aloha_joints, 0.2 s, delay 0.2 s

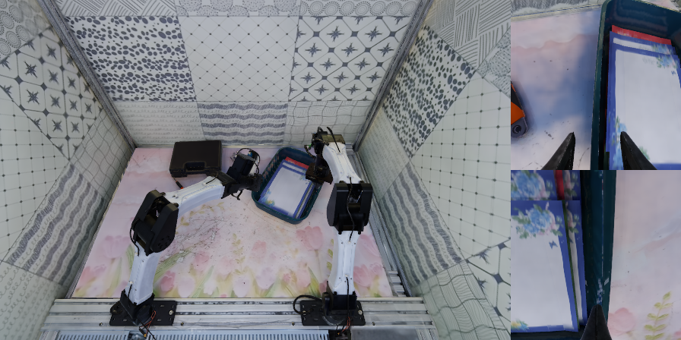R joints 0 128 121 -83 4 28, 434 -312 99, -3 -6 -100, -48 -88 7, 0. L joints -40 124 98 -17 -4 -17, 464 -60 102, 58 -41 -70, -41 -89 19, 41. Camera -110 -59 890, 62 0 -78, 0 -100 0
[-0.690, 2.172, 1.710, -0.304, -0.074, -0.303, 0.43, -0.008, 2.236, 2.107, -1.445, 0.066, 0.492, 0.00]

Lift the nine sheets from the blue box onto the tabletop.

[-0.692, 2.189, 1.731, -0.317, -0.062, -0.309, 0.43, -0.008, 2.235, 2.100, -1.454, 0.067, 0.497, 0.00]
